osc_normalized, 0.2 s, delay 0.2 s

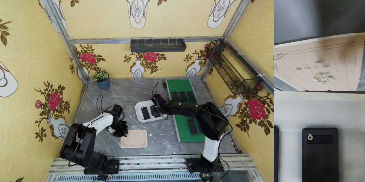R 368 -61 51, 49 10 -87, 22 -98 1, 69. L 187 167 48, -12 -40 -91, 96 -27 -1, 19. Camera -119 85 871, 64 0 -77, -2 -100 -2

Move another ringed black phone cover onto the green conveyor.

[0.015, 0.006, -0.032, 0.000, 0.004, 0.004, -0.51, 0.000, 0.000, 0.000, 0.000, 0.000, 0.000, 0.57]
